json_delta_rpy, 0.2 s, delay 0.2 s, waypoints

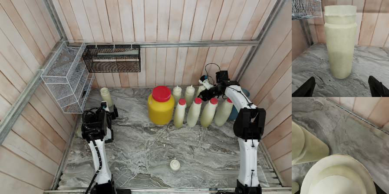R 586 -231 105, 46 37 -81, 59 -81 -3, 73. L 515 409 52, 98 18 -10, 18 -98 0, 89. Camera -139 101 911, 66 4 -75, 3 -100 -3

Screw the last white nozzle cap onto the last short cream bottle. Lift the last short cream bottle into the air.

{"right": {"position": {"x": -0.7, "y": -0.5, "z": 17.8}, "rotation": {"roll": 0.9, "pitch": -1.7, "yaw": 0.2}}, "left": {"position": {"x": -0.2, "y": -1.0, "z": 0.2}, "rotation": {"roll": 0.0, "pitch": 0.3, "yaw": 0.2}}}
